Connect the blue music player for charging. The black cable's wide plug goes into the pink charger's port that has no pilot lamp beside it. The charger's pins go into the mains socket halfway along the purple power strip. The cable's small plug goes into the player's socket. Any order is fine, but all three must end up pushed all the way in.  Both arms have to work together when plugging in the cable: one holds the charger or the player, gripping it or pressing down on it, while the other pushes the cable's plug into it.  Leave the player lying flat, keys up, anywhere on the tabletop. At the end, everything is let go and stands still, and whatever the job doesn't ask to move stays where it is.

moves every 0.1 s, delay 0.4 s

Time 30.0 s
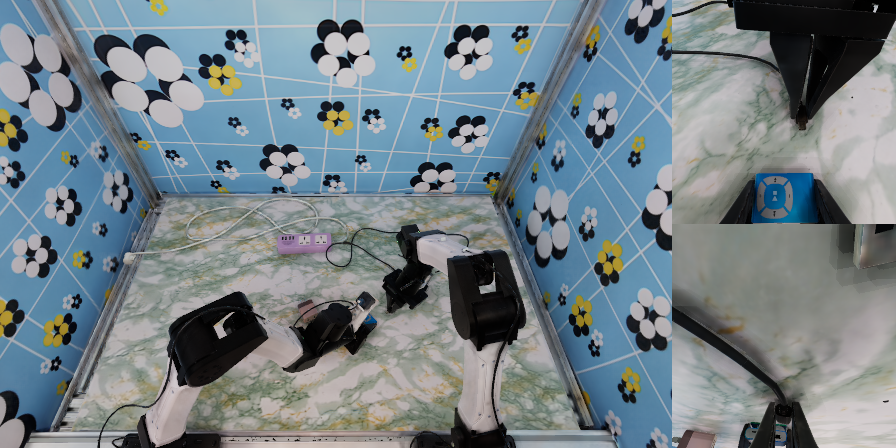C550 R534722361470595488564510424010 L519722355565552555565500424040

R496488504504500502491
R497488505504500502491
R497488505504500502491
R497488505504500502491
R497488505504500502491
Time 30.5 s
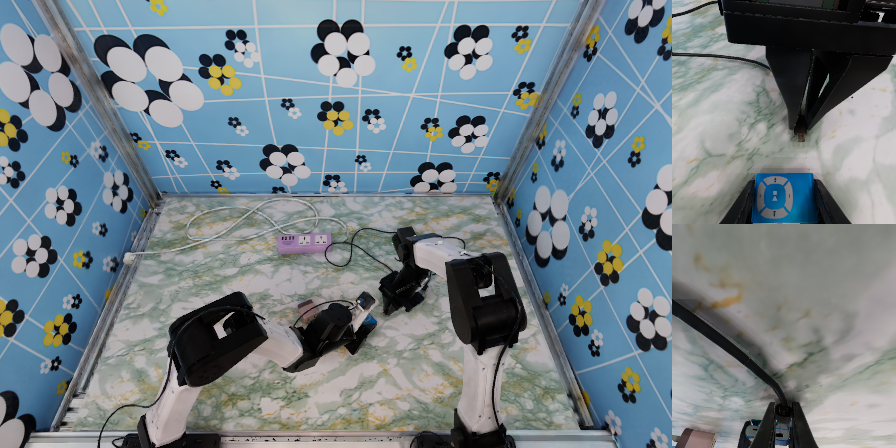C550 R532722360470595489564511424010 L519722355565552555565500424040

R498488505504500502491
R498488505504500502491
R498488505504500502491
R498489505504500502491
R498489505504500502491
R498490504503500502491
R499493503
R499494502
R499494502
R499494502
R500494503
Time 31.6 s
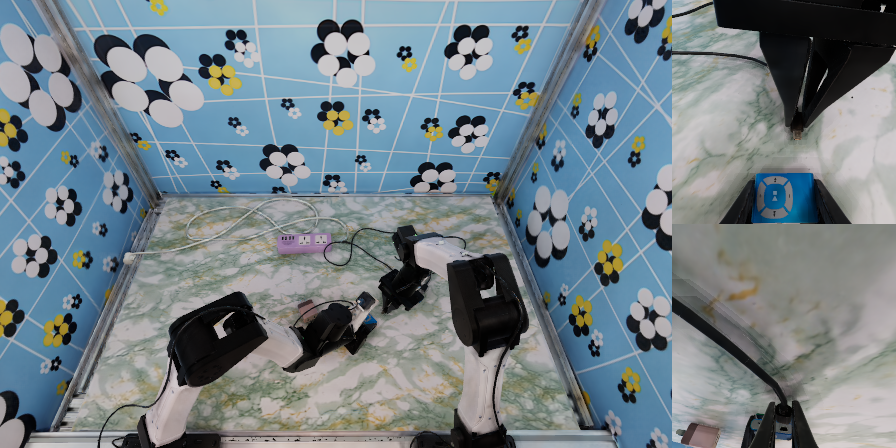C550 R531720361469595490564513424010 L519722355565552555565500424040

R500494502
R500494503
R500494502
R500495502
R500495502
R500495502
R500495502
R500495502
R500495502
R500497502
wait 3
R498501498501500501491
R496502496501500502491
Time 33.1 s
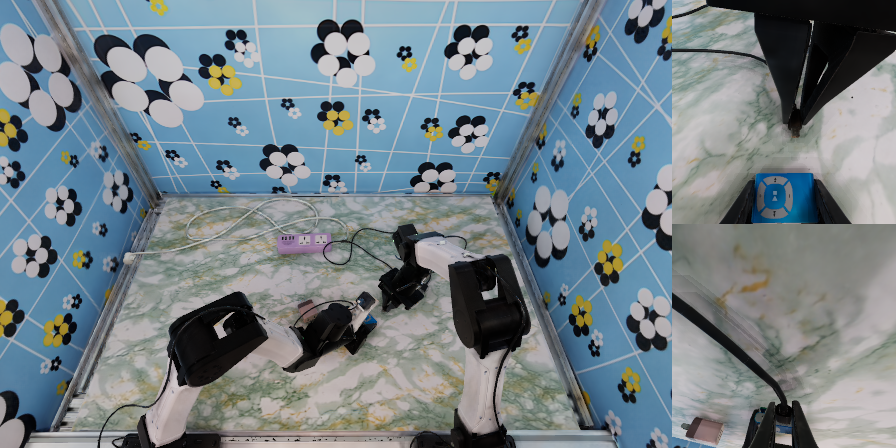C550 R531719361468594492564515424010 L519722355565552555565500424040

R495503494502500503491
R495502496502500503491
R493502497
R492502497
R491502495
R493502496
R495501498
R497501500
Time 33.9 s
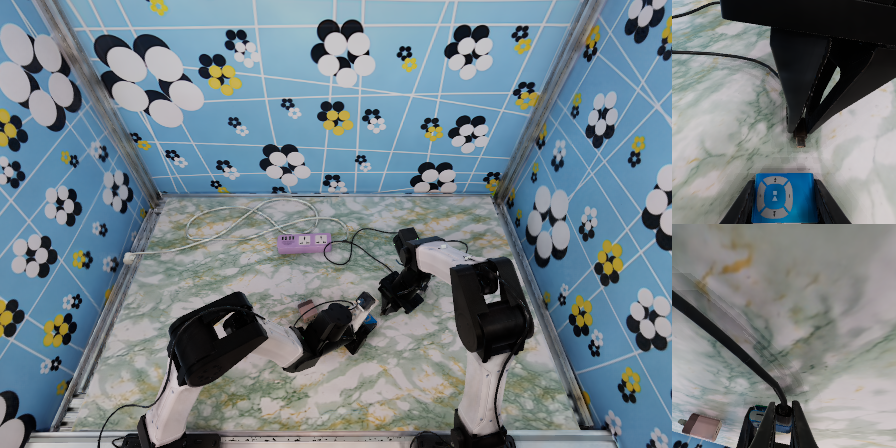C550 R529720359466594493563517425010 L519722355565552555565500424040

R498501500
hold
hold
hold
hold
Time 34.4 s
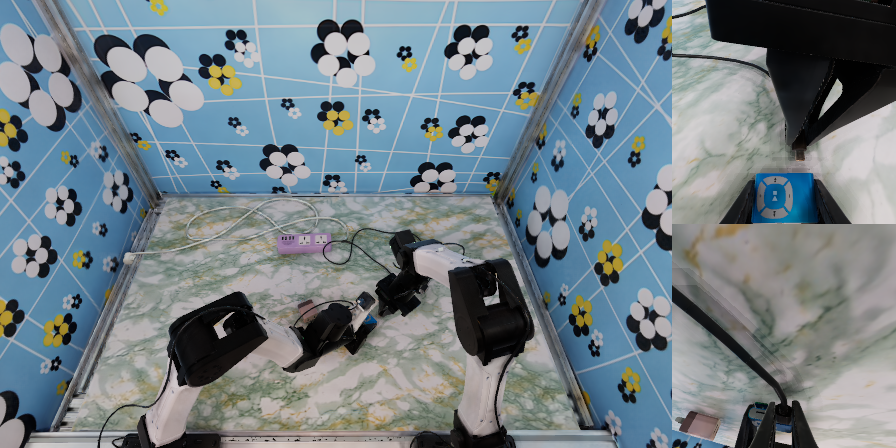C550 R528720358465594493563518424010 L519722355565552555565500424040

hold
hold
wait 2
R499499499501501500491
R498499498
R497499497
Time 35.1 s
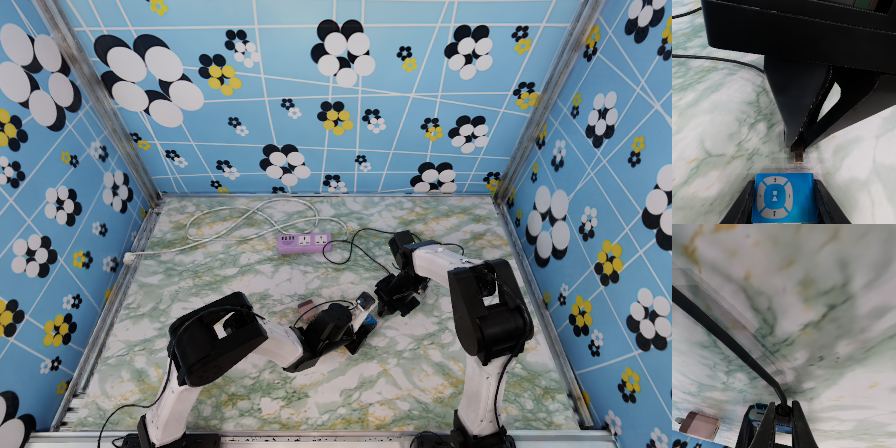C550 R528720358465594493563518425010 L519722355565552555565500424040

R496499498
R495500495
R494501492498500501491
R493501489496499501491
R492502489496499502491
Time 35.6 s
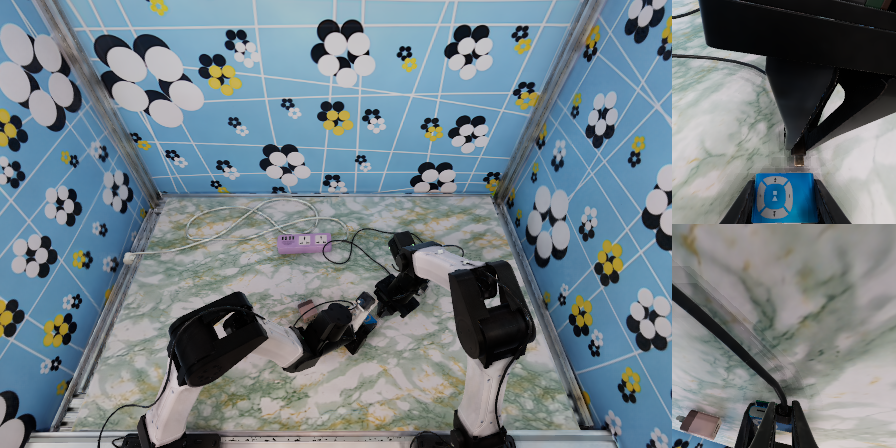C550 R527719358465593495562520424010 L519722355565552555565500424040

R493502489496498502491
R493501489495498502491
R493501488495498502491
R493501488495498502491
R493501488495498502491
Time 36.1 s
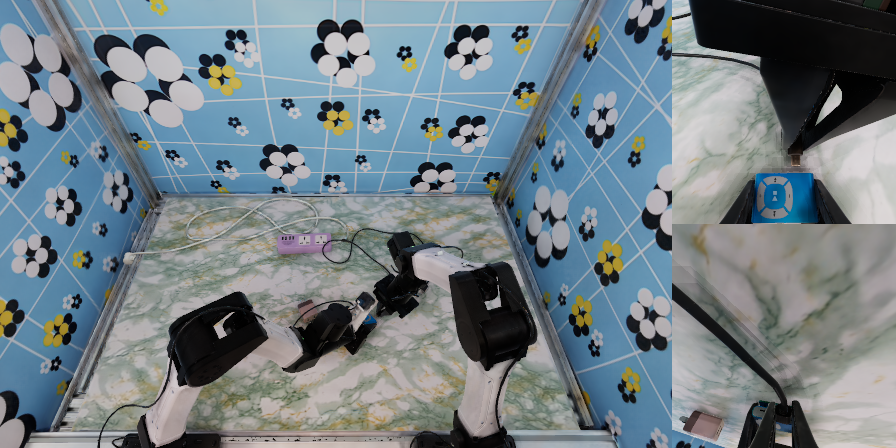C550 R527720358465594497561521424010 L519722355565552555565500424040

R493501488495498502491
R493501488495498502491
R494501489495498502491
R497500493496499501491
R500500497497499501491
R502500500497499500491
R504500502
R504500502
R506502504
R509503506
R511504508
R511505509
R510506508
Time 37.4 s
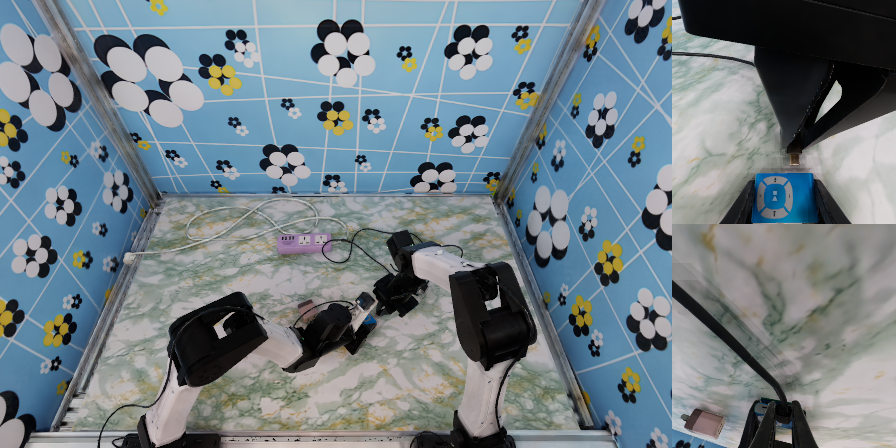C550 R527719358465594497562520424010 L519722355565552556565500424040

R509506508
R509506508
R509506509
R509506509
R509506509
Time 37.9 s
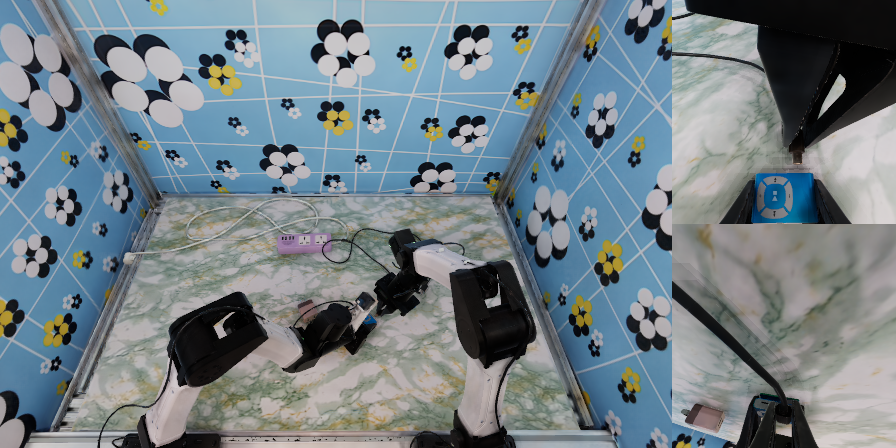C550 R527718358463593494563520424010 L519722355565552556565500424040

R509506509
R509506509
R508505507
R506503505
R503502503
R503501503
R503502502
R503502502
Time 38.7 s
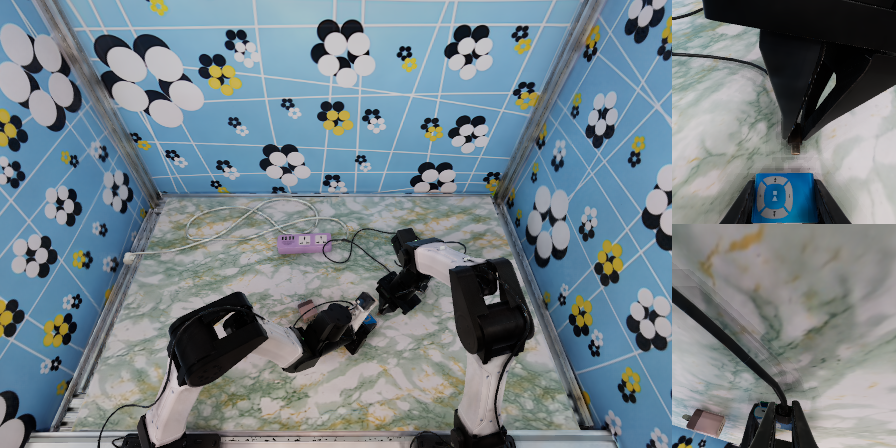C550 R529719359464593494562519424010 L519722355565552556565500424040

R503502502
R503502502
R503502502
R502501502
R501501502
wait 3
R498500499
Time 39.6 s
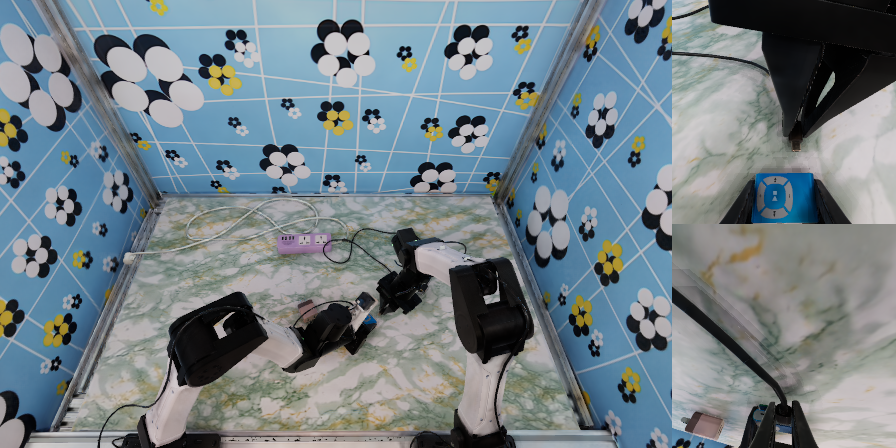C550 R529720360465593494563519424010 L519722355565552556565500424040

R496501496
R495501494
R495501493
R495501493
R496500495
R497498497
R498498497
R498498496
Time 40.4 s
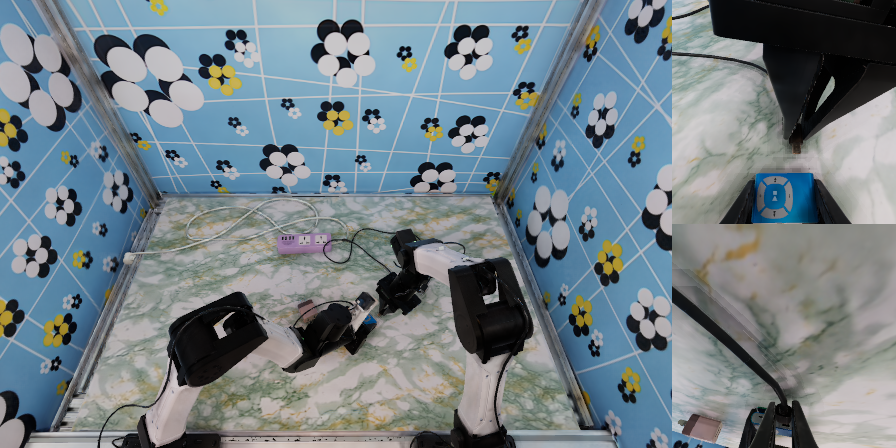C550 R529720359466594493563518425010 L519722355565552556565500424040

R498498496
R498498496
R498498496
R498498497
R498497498
R498496499
R498496499
R498496499
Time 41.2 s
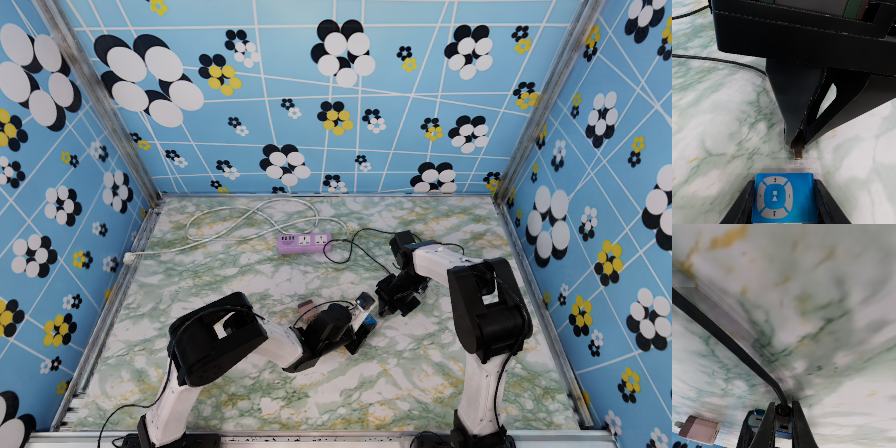C550 R528721358466594493563517424010 L519722355565552556565500424040

R498496499
R498496499
R499496499
R499496500
R500497501
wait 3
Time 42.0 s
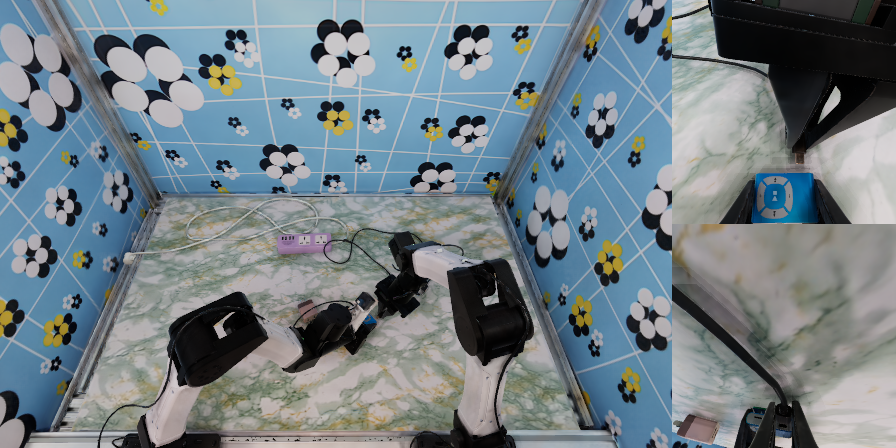C550 R528720358465594494563518424010 L519722355565552556565500424040

R499499499502500500491
R497498498
R496498497
R495499498
R495500496500500501491
R493500493499499502491
R492499492498499503491
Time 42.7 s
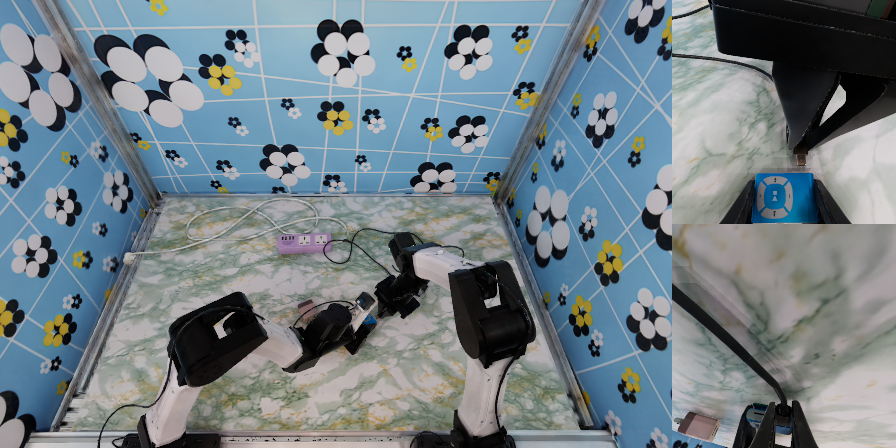C550 R527720357466594496563519425010 L519722355565552556565500424040

R493499492497499503491
R494499493497499503491
R494499493497499503491
R494499493497499503491
R494499493497499503491
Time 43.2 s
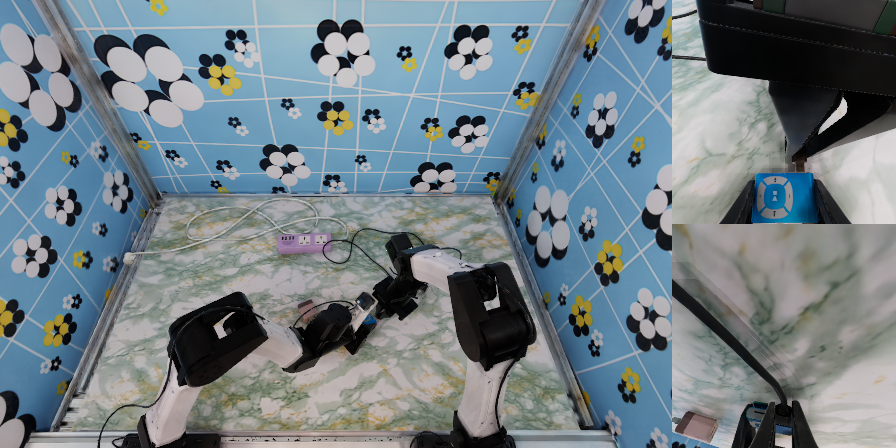C550 R526720357466594496563520425010 L519722355565552556565500424040

R494499493497499503491
R494499493497499503491
R494499493497499503491
R494499493497499503491
R494499493498499503491
R495499493498499503491
R495499494498500503491
R495499494497500502491
R495499494497499502491
R495499494497499502491
R495499494497499502491
R495499494497499502491
R495499494497499502491
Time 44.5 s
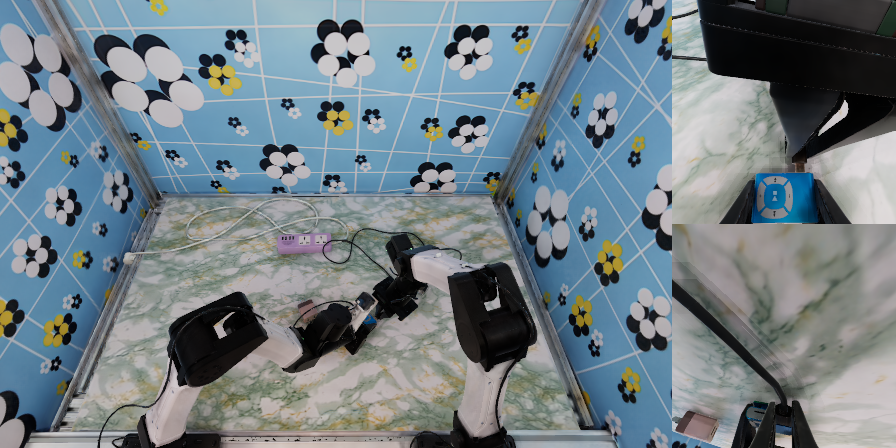C550 R526720357466594496563520425010 L519722355565552556565500424040

R495499494497499502491
R495499494497499502491
R494499492497499503491
R492498489496499503491
R490498487495498504491
R489498485494498505491
R489498484494498505491
R492498488495499504491
R492498488495499504491
R493497488495499504491
R493498488495499504491
R492497488495499504491
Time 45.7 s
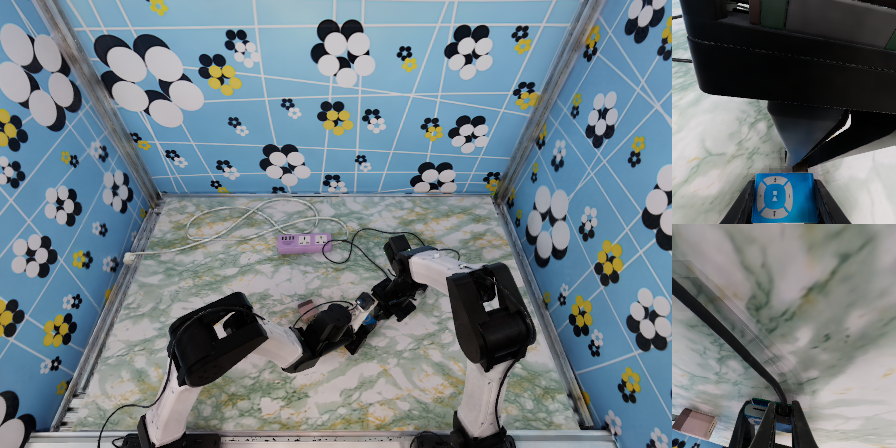C550 R525720356465594495563520425010 L519722355565552556565500424040

R493497488495499504491
R493498488495499504491
R493498488495499504491
R495498491497499503491 L500499501
R497498495498500502491 L499499501
R499498498499500501491 L498499501
R500499500500500500491 L498498501501500500490
R503499505502501499519 L500493502502500499519
R507499510504501497519 L503487504503500497519
R507496510504502497526 L499473501502501499536
R512493514506502495511 L496460496501503500520
R514490515506503495506 L494447491500505501510
R513490517507503495500 L499447494501505498500
R514486518507503494500 L504443500505510498500
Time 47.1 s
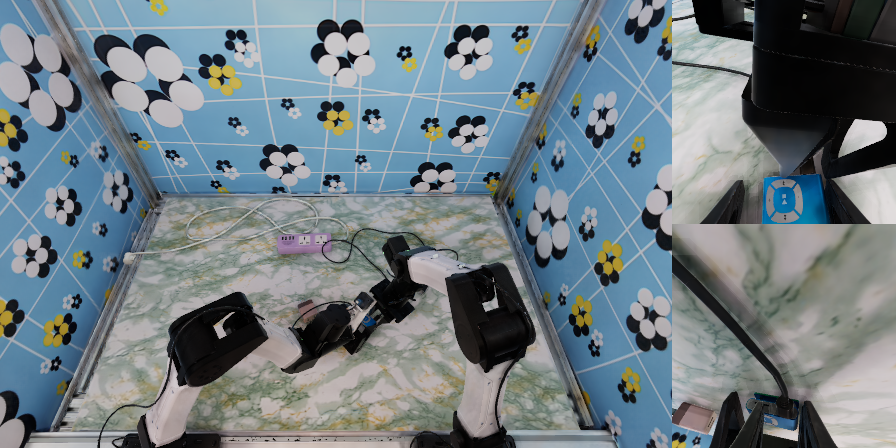C550 R523720354463592493563520425032 L517722356563552558567502425066

R514483519507503494500 L505443505507515499500
R517482521507502493500 L504444510509520501500
R521482523507502493500 L507442513510522500500
R526485524507501492500 L512441514512525500500
R529488524507500490500 L514441513512526500500
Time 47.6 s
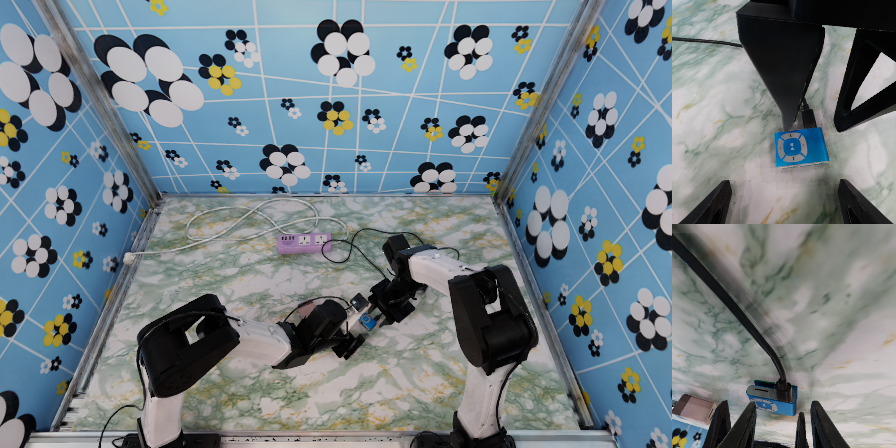C550 R523716353462592492563519425037 L508721350555568549560508421076

R532492524507500489500 L513442512512527500500
R533495525507499488500 L512443513512527500500
R534500525506498488500 L511444514513527500500
R535504526505498487500 L510445514513526500500
R536509525504498487500 L510446515513526500500
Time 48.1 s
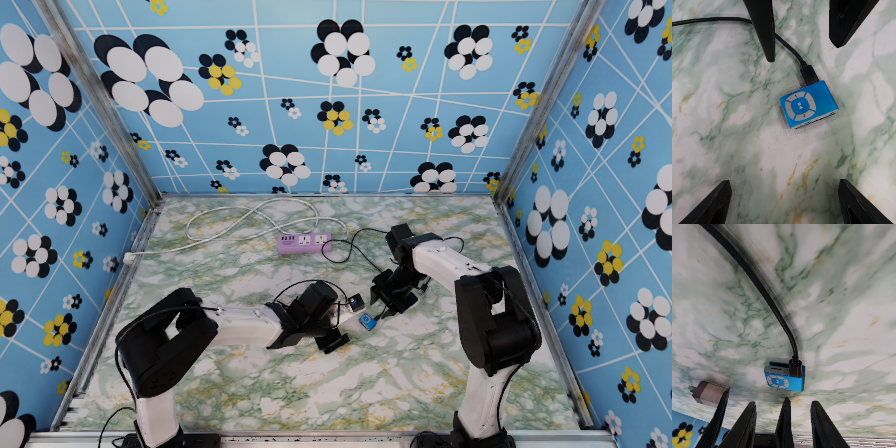C550 R525710357463593493564520426037 L501719351550580533536516408076

R536513524504498486500 L509448515512526500500
R537513523504498486500 L509450516512526501500
R537512524504498486500 L508454515512526502500
R537511525505498487500 L506460514511526503500
R537511525504498487500 L504466514510525504500
